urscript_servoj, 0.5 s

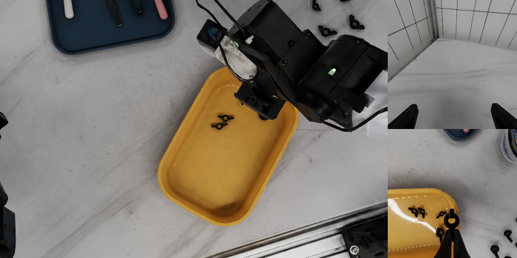R joints 32 90 66 -45 3 -10, 306 -121 113, 34 15 -93, 65 -75 12, 5. L joints -3 91 24 48 -22 -9, 395 349 99, 89 33 -32, 35 -94 3, 91. Camera 156 8 772, 14 -3 -99, -29 -96 -1
servoj([0.5498, 1.5706, 1.1599, -0.7862, 0.0532, -0.1833]) # right
rq_move(241) # right
servoj([-0.0487, 1.5880, 0.4195, 0.8296, -0.3844, -0.1569]) # left
rq_move(1) # left

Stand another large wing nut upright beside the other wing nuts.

servoj([0.2553, 1.8210, 1.2927, -0.7356, 0.1705, 0.2570]) # right
rq_move(255) # right
rq_move(0) # left
